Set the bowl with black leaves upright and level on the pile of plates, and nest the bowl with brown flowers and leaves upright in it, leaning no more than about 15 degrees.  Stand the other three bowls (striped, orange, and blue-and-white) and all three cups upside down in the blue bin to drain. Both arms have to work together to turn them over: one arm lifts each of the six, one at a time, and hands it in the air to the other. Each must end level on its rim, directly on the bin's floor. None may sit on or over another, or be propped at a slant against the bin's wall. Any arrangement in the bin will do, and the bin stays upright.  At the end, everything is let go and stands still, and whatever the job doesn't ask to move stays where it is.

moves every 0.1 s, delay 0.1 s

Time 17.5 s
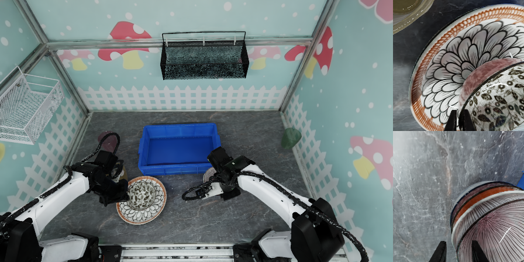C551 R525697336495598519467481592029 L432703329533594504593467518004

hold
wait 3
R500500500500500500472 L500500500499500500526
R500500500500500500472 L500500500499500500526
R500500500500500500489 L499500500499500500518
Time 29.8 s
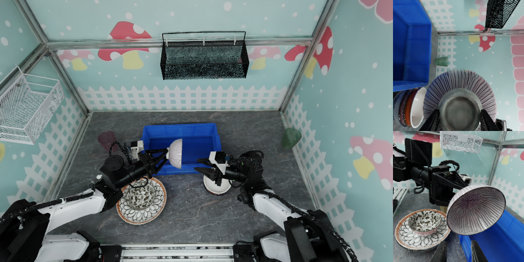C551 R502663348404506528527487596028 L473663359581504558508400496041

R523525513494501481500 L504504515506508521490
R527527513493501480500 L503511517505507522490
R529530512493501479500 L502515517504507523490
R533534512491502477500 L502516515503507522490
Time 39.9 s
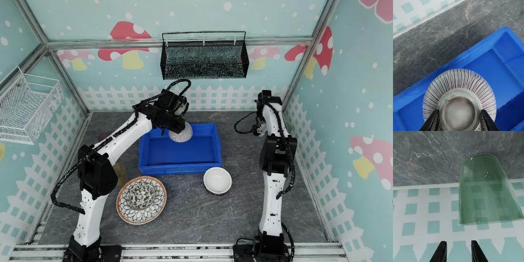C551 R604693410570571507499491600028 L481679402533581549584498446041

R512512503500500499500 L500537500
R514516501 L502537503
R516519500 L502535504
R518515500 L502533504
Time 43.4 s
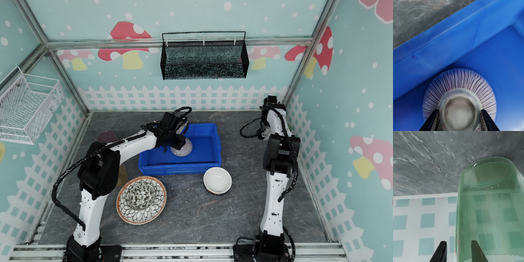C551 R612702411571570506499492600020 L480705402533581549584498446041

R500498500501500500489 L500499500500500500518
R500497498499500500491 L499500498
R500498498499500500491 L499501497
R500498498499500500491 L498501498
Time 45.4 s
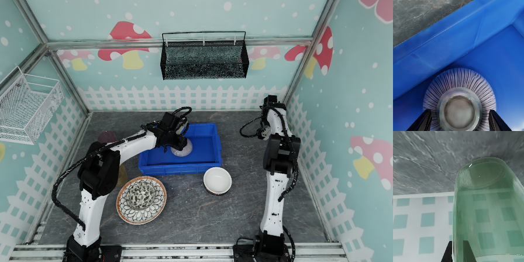C551 R611701410570571506499493600010 L480705402533581548584498446072

R489475495502500504491 L498477493499497492516
R479471490502499508491 L497471489498496488500
R474472485502500511491 L496471488498496486500
R466471482504500514491 L496478488498496485500
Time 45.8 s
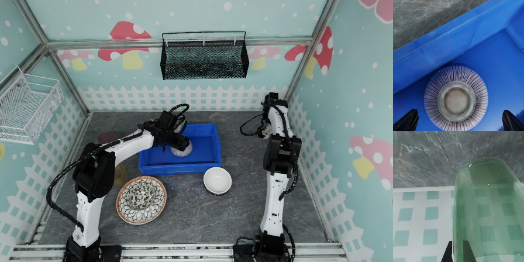C551 R609696408566575504499495600010 L479698399537579548586490449088

R459473481505500516491 L497485488497496484500
R453479479505500517491 L498489487497496483500
R463489484503501514491 L501490492498497486500
R463494483502501515491 L502486493499497485500
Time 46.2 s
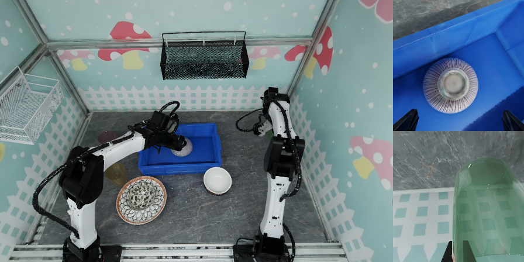C551 R598687402555583508498491600010 L477695393544577547586478455088

R462497482502502516491 L502483493500497484500
R457494477501502518491 L500483489499496483500
R464491482503502514491 L501485493500497486500
R462489483503501515491 L502484494500498485500
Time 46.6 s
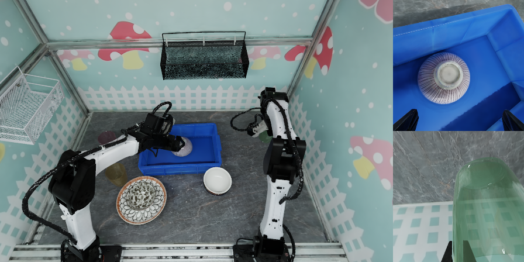C551 R588685397543590508500491600010 L476691390551572547585466460088

R461492480502502516491 L501485493500498484500
R456493477502502518491 L499486489498497483500
R463495482501502515491 L500486492500498486500
R461494482502501516491 L502483493500498485500
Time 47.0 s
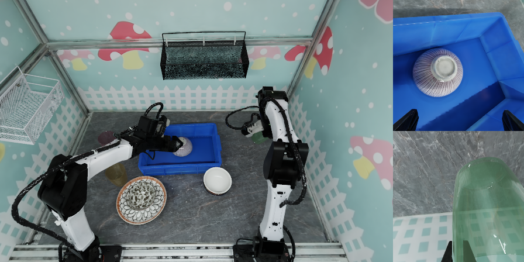C551 R578681391531595509501490600010 L475688386558567547582454465088

R459494482502501517491 L501483491500498484500
R454495477501501518491 L499484488499498483500
R462494483501501515491 L500486492500499486500
R460494483501502516491 L501484492500499485500
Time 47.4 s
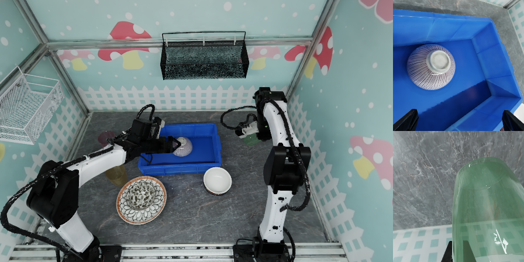C551 R569679386520597510502490599010 L474685382563561548577445469088

R459495482500502517491 L501484490500499484500
R454496477500502519492 L499485486499498483500
R461496481500501516492 L500486491500499486500
R459495482500502516491 L501484491500499485500
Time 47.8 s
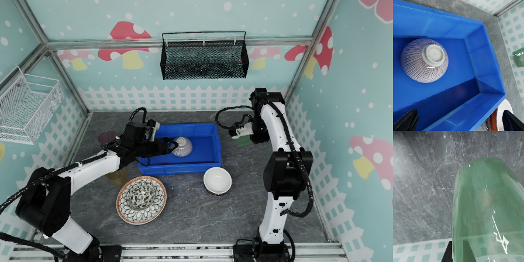C551 R558676380506599510503490599010 L472682377569554549570433474088

R457495482500502517491 L500484490500499484500
R452496478499502519492 L498484486499499483500
R460497483499501517492 L500485490500499486500
R459495484500502517492 L500483490500500486500
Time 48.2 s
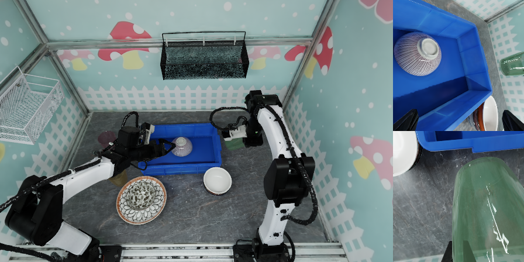C551 R547673374494599510504490599010 L471679373573546550562424479088

R457496484500502518492 L499484488500500485500
R450496480499501520492 L497485485499499483500
R457495486500501517492 L499487489500500486500
R457494488500502518492 L500485489500500485500
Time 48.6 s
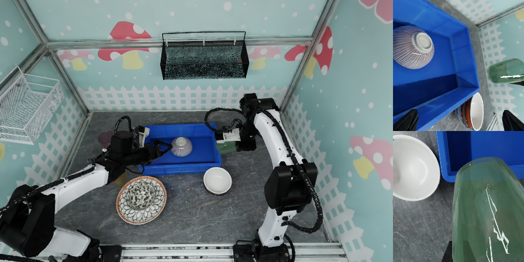C551 R537672368481598509504492600010 L469676369577539550552417483088

R455495487500502518492 L499484488500500485500
R450496484499502520492 L496484483499499483500
R457495488500502518492 L498485488500500486500
R457494489500502519492 L498484488500500486500
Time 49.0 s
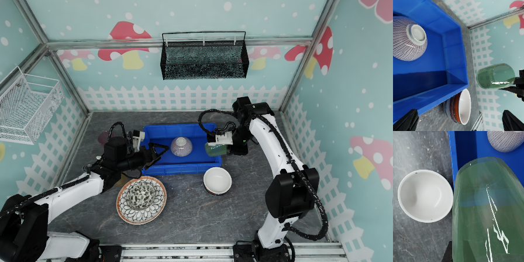C551 R526670362470595508505493600010 L468673364580530552542410488088

R454494488500502519492 L498485487500500485500
R448494485499501521492 L496486482499500484500
R456494489499501518492 L498487487500500487500
R456492490499502519492 L498484487500500486500
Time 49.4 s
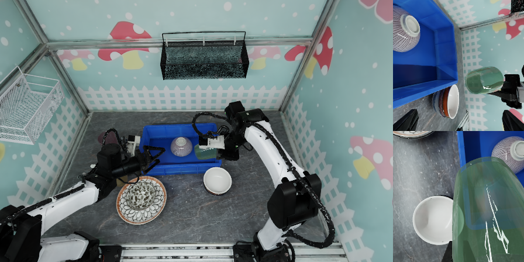C551 R516669357459591507505494600010 L466670359582522552530405492088

R454492489499502519492 L497484486500500485500
R447492485499501521492 L495486481499500484500
R455491489499501519492 L497487486500501487500
R458490491499501519492 L499487489501501487500
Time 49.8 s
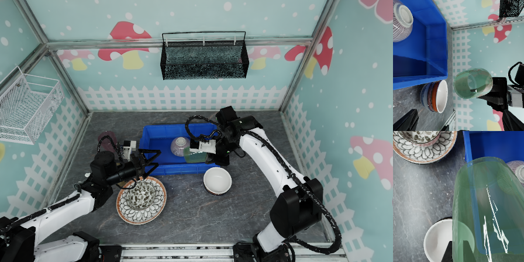C551 R505669352449586506506496600010 L464667354584513553518402496088

R462490493499502518492 L500488491501501488500
R462492491499501517492 L500490490500500489500
R464490492499500516492 L501489490501501490500
R468490495499500515492 L501488492502500491500
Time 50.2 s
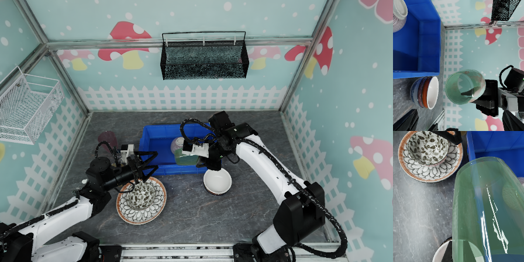C551 R498668349442581506508498600010 L464665351584506554508400498088

R472490496499500514492 L501492494502500493500
R476491496499500513492 L503494496502500494500
R478491495499499512492 L504494498502500495500
R478491495500499512492 L505495499502500495500
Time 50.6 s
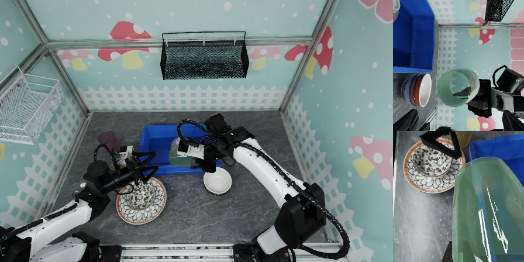C551 R494668348437578506509499600010 L464663350584502554502400499088

R478491495500498511492 L505497500502500496500
R479491495500498511492 L505499500501500496500
R481491497500499511492 L504501501501500497500
R485492498500499510492 L503501501
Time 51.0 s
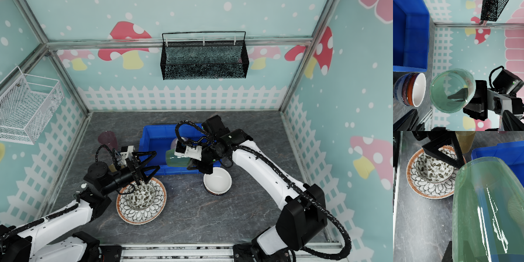C551 R491667347435576506509499600010 L465661349584498554499400500088

R487492498500499509492 L502502501
R487492498500498508492 L502502500
R487492498500498508492 L502503500
R487492498500498508492 L502503500
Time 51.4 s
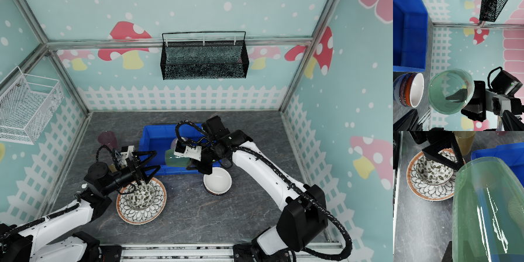C551 R490667346434575506509500600010 L465661349584498554498400499088

R489493499500498507492 L501503501
R493494500501499505492
R496496501501499503492
R498498500
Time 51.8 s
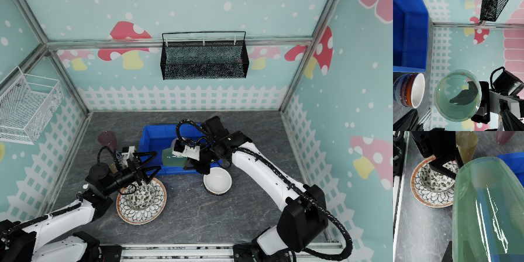C551 R488666346430571505508501600010 L466662350584497554497400499088

hold
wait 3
L501498501501499499500
L502494502502498496500
L507497504501497495500
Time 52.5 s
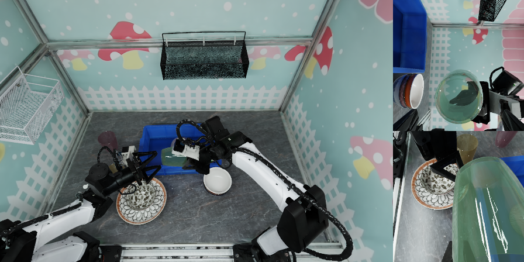C551 R487665346429570505508500600010 L466662350584496554497400497088

L511500505500498494500
L509499504500498495500
L507496505500498495500
L506492505501498496500
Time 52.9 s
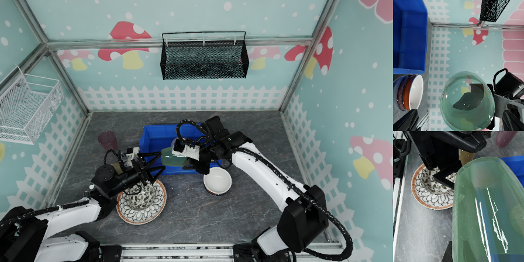C551 R487665346429570505508500600010 L469664351583494555494400498088

L507493506501499496500
L508493507501499497500
L507490507501499497500
L508486507502500497500
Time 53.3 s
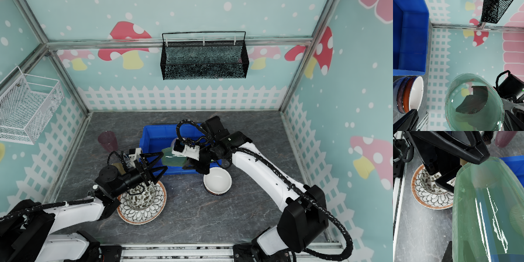C551 R488665346429570505508500600010 L471666352583494556494400499088

L509486507502500497500
L507486507502500497500
L505487505502500497500
L503487504501500497500
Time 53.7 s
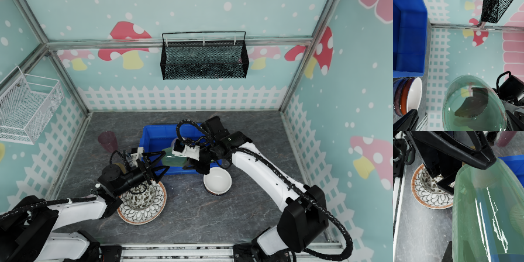C551 R488665346429571505508500600010 L473666353583494556494400499088

L503487504501500497500
L503487504501500497500
L503487504502500497500
L502490503
L501495502
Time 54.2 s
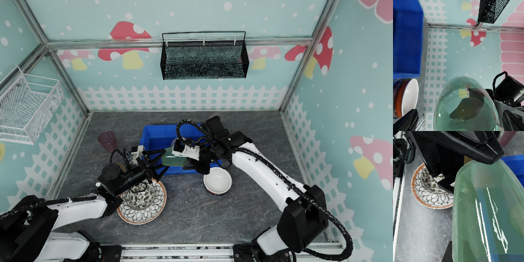C551 R488665346429571505508500600010 L473663353583492556491400498088

L500498500
hold
hold
hold
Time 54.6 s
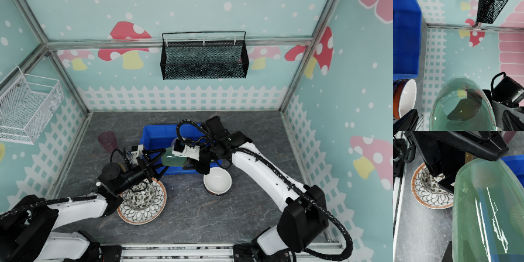C551 R488665346429571505508501600010 L473663354583491556491400498088

L500499500500500500460
L500499500500500500460
L500499500500500500460
L500500500500500500460
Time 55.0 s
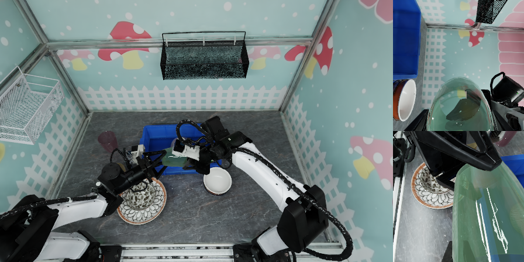C551 R488665346429571505508501600010 L473662354583491556491400498062

L500500500500500500460
L500500500500500500460
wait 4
R500500501500500500520
R500500501500500500520
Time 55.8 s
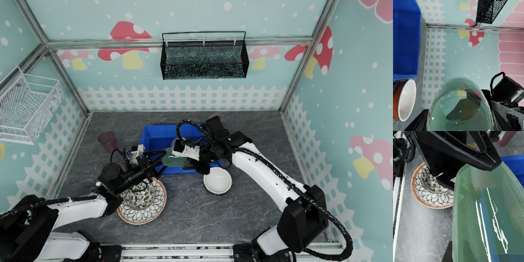C551 R488665346429571505508501600013 L473662354582491556491400498062

R500500501500500500516
hold
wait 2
R503497500 L493500501500500501490
R507494500 L485501501
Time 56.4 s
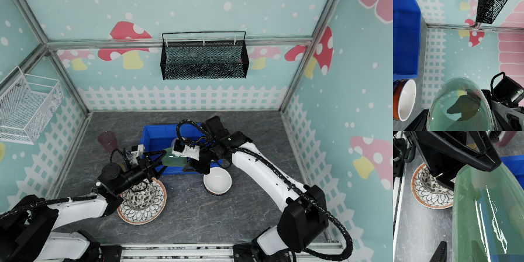C551 R488665346429571505508500600028 L473662354582491556491400498062

R517488498499502498500 L476503507501501509490
R525484495499503497500 L470504511502503515490
R527490493498507493500 L477506513503505522490
R524498490498509490500 L486508513503508526490
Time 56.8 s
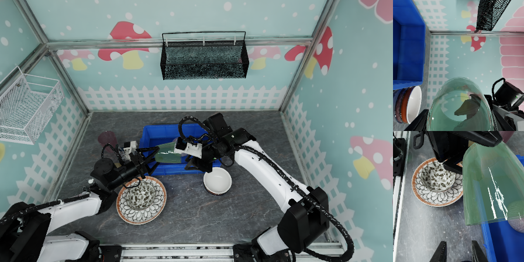C551 R492661346430572507510499600028 L464660359581497559500400495062

R520508490497511487500 L493513511501509528490
R518515492496513485500 L492518510499509529490
R516518493496515485500 L490521510499508530490
R516520493497516484500 L489523511498508530490
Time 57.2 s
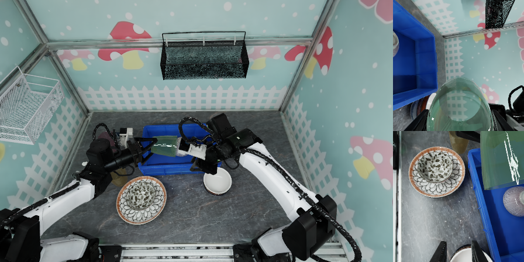C551 R495662344439579512517498599028 L462658366582514555524404488062

R517521493497516484500 L489526511497508531490
R518524493496517484500 L488527511497508530490
R520525494496517483500 L487526510497508530490
R520525494496517483500 L485525511497507530490
